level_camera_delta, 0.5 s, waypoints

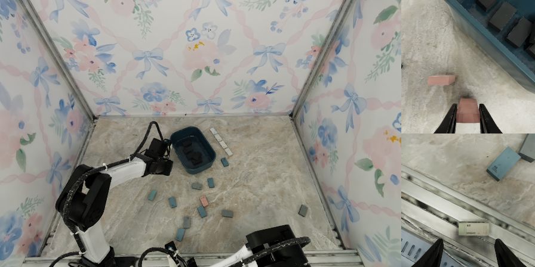R -72 871 99, -23 88 41, 88 1 47, 63. L -159 859 503, 15 87 47, 95 0 -30, 23. Camera 907, 0 78 63, 100 0 0

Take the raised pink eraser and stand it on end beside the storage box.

R500520510500500499500 L501507500500500500487
